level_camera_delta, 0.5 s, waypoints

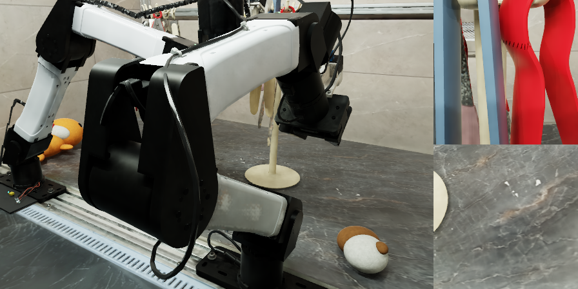R 183 188 556, 42 71 57, 80 0 -60, 56. L 117 52 719, 58 -2 82, 82 -1 -58, 16. Camera 372, 0 34 94, 100 0 0

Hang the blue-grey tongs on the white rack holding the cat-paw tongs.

R500500500500500500499 L390498490495521518499
